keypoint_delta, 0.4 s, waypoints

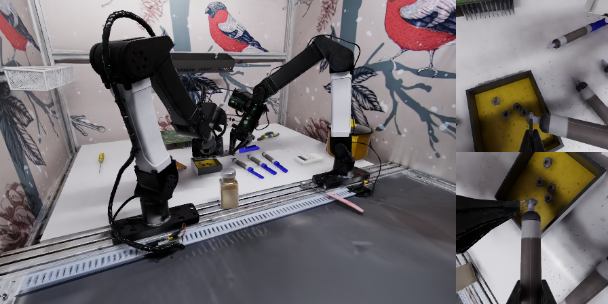R 18 314 805, -48 83 -29, 35 48 80, 18. L -62 324 797, 5 64 77, 100 -8 0, 3. Camera 390, 0 37 93, 100 0 0

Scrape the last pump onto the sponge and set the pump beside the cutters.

R500500500506508515493491486 L502502504495501501504500501
